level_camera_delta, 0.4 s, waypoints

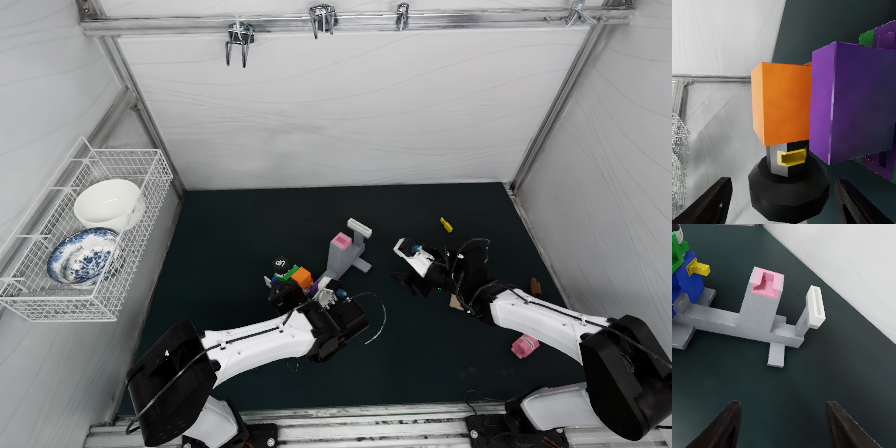R 158 730 483, -64 47 61, 56 -26 79, 60. L -123 716 385, -53 36 77, 28 93 -24, 77. Camera 875, 0 77 64, 100 1 0

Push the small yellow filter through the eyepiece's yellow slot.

R540513551492515503499 L483494484495499495501
